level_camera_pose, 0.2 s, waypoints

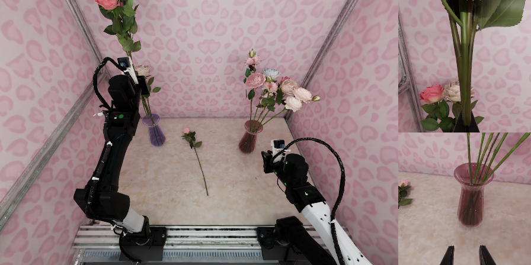R 297 645 409, -16 37 92, 99 0 17, 25. L -259 358 607, -11 -8 99, 99 -1 11, 3. Camera 885, -1 77 64, 100 2 0
R574661352484537592599500517025 L435590402489492599599499511003

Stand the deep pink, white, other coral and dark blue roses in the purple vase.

R574661352484537592599500517026 L431591414496484599600498504000
